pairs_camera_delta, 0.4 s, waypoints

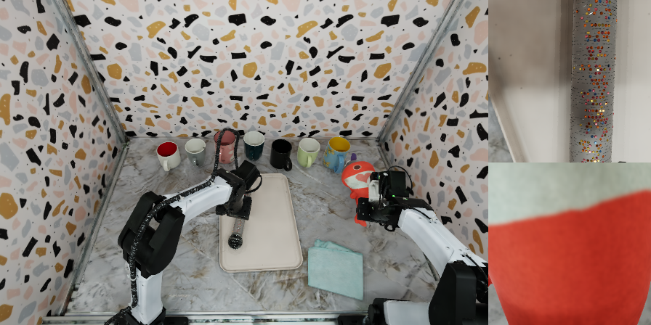R 390 155 876, 5 19 98, 99 12 -7, 42. L -31 166 911, 1 45 90, 98 16 -9, 59. Camera 882, 1 -64 -77

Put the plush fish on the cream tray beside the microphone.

R: position x=-81 y=+3 z=-39 rotation rx=+1.8 ry=+1.1 rz=+1.5 grip=-42 | L: position x=-36 y=-21 z=-34 rotation rx=+0.9 ry=+1.0 rz=-0.2 grip=+1
